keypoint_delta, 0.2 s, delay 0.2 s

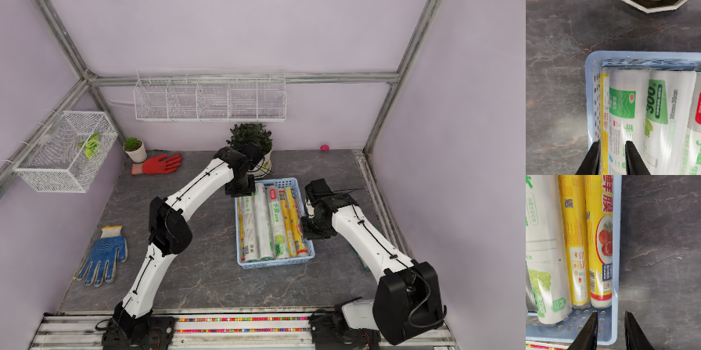R 160 757 370, -8 98 18, 99 6 11, 26. L -79 753 529, 0 97 23, 99 -2 12, 25. Camera 879, 0 77 63, 100 0 0

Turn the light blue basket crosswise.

R500503501506501502498500499 L480493519511500499502502500
